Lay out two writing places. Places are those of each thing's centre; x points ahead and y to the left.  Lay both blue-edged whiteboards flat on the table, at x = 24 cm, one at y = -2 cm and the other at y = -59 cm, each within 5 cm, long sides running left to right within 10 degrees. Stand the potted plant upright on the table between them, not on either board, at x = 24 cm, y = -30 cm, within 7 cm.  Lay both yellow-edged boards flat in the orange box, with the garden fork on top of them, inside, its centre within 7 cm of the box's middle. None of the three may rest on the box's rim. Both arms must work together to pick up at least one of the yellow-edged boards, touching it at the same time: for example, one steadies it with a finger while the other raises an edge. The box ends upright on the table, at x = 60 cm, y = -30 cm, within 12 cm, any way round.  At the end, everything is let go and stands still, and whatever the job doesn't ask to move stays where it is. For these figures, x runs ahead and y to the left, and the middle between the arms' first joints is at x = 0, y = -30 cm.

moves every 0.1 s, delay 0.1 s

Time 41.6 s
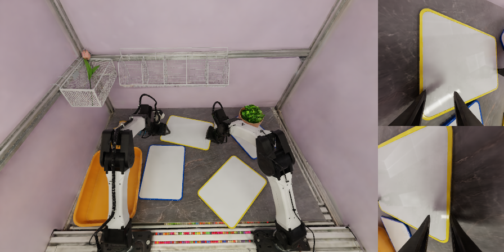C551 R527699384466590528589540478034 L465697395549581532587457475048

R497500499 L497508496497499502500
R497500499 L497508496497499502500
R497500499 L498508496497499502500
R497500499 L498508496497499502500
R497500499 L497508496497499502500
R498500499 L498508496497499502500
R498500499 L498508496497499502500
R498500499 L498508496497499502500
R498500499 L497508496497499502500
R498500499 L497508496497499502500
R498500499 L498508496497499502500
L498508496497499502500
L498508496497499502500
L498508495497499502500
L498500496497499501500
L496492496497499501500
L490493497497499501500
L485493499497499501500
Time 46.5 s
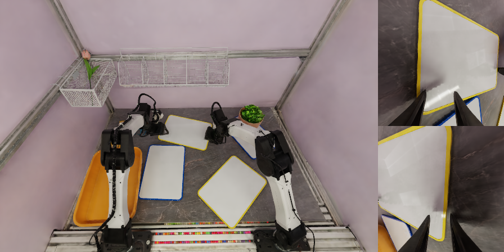C551 R526699384465590527589541479034 L462697394549583526587456477048

L483484510505499500500
L487488508505499500500
L492490508505500500500
L496489508506500500500
L496489508506500500500
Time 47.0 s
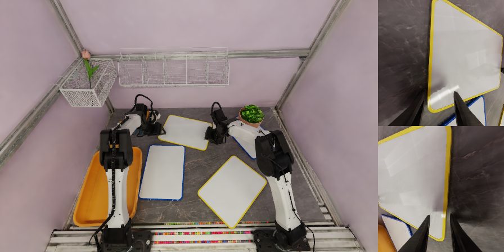C551 R526699384465590527589541479034 L458698395549583526587456478048

L497492508506500500500
L497495508505500500500
L497496507505500501500
L497498507505499501500
L497501506504499501500
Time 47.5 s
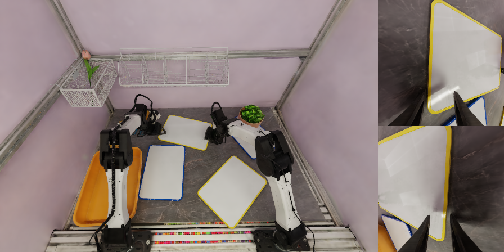C551 R526699384465590527589541479034 L458698396549583528587456477048

L497502505504499501500
L497503504503499501500
L497503503
L496503502
L496503502
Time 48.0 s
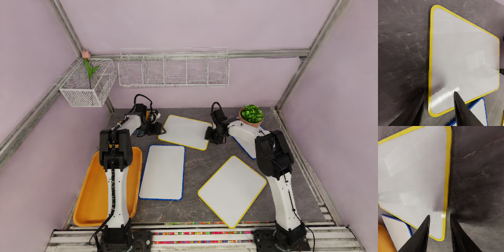C551 R526699384465590527589541479034 L458698397550581529586455476048

L496503502501499503500
L496503501501499503500
L496503502501499503500
L495503502
L496503501
L496503501
L497503501
L497502501
L496503501
L496503501
R498500500 L498503501
R495499501 L501504500
R493500502 L501503500
R493501502 L500503500
R492506499 L500504500
R491510497 L500503500
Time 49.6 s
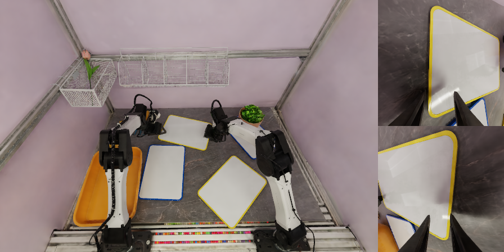C551 R524696386464589530588543480034 L458698397551581530586455476048

R490511496 L500503500
R490510497 L500503500
R491508498 L500504500
R491508498 L500503500
R494508498 L500503500
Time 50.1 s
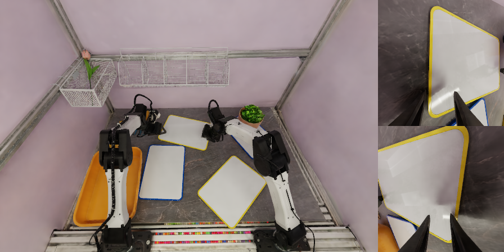C551 R521697386464589529588542480034 L458698397551581530586455476048

R496509497 L500504500
R498510496 L500503500
R499510496 L500503500
R498509496 L500504500
R498509496 L500504500
R498508497 L500504500
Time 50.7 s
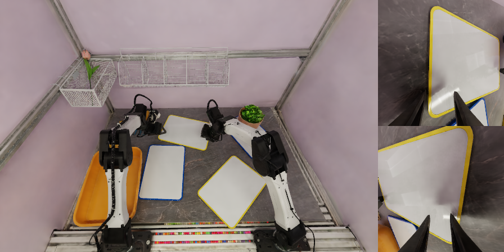C551 R520697386465589528588542479034 L458698397551581530586455476048

R499506497 L500503500
R500503499 L500503500
R500503499 L500504500
R500503499 L500504500
R500503499 L500503500
R500503498 L500503500
R500503499 L500504500
R500503499 L500504500
R500503499 L500503500
R500503498 L500503500
R500503498 L500504500
R500497499 L500503500
R500490499 L500504500
R501485498 L500504500
R501481498 L500504500
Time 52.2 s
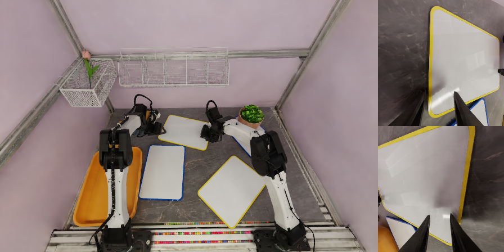C551 R520698386465590527589541478034 L458698397551581530586455476048

R505479499 L500503500
R508478501 L500504500
R513479502503500502500 L500504499
R518479500503500502500 L500503500
R520482498503500502500 L500504499
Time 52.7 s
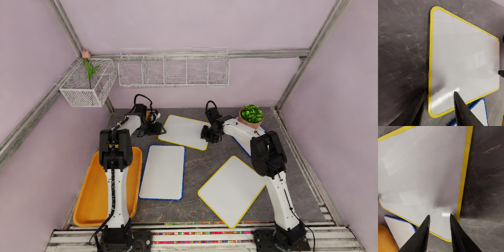C551 R521698384466591525589540478034 L458698397551581530586455476048

R523485498503500501500 L500503500
R520489501503500501500 L500503500
R516492502503500501500 L500503499
R512495502 L500503500
R507493505504500501500 L500504500
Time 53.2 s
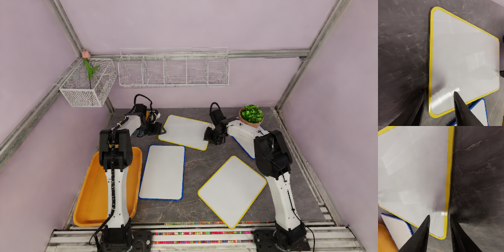C551 R525700382465591524589540478034 L458698397551581530586455476048

R506494505504500500500 L500503499
R506496505504500500500 L500503499
R507499505504500500500 L500504499
R507499505504500500500 L500504499
R507501504503500500500 L500504499
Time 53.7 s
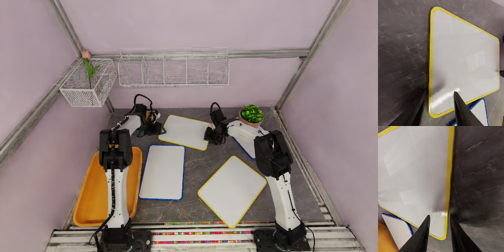C551 R525700383464590525589541478034 L458698397551581530586455476048

R507503503 L500504499
R507503503 L500504499
R508503502 L500504499
R508503502 L500504499
R508503502 L500504499
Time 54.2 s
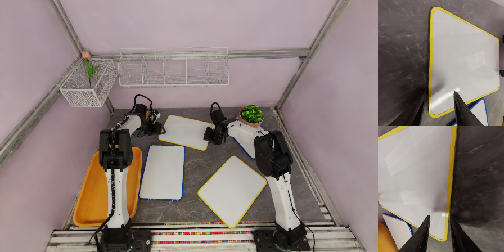C551 R524700383464590526588542479034 L458698397551581530586455476048

R508503501 L500503499
R508503501 L500503499
R508503501 L500504499
R508503501 L500503500
R508503501 L500504499
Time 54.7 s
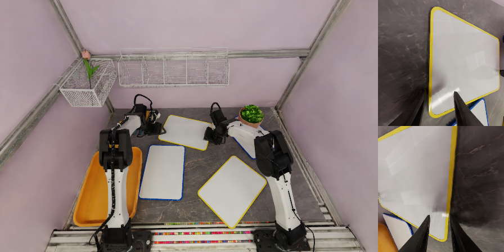C551 R524700383463589526588542480034 L458698397551581530586455476048

R508503501 L500503499
R508503501 L500504499
R508503501 L500504499
R508503501 L500503500
R504503502 L500503499
R500502503 L500503499
R498502504 L500504499
R496502505 L500504499
R496502505 L500504499
R494502504 L500503499
R492502503 L500504499
R491502502 L500504499
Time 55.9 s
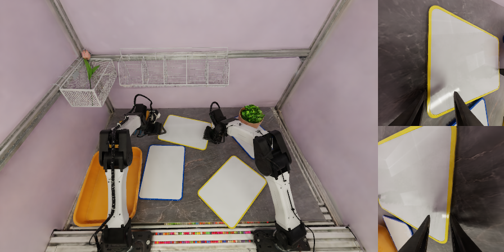C551 R524700385464589528588542479034 L458698397551581530586455476048

R490502501 L500504499
R489502501 L500503499
R488502501 L500504499
R488502501 L500503499
R488501501 L500504499
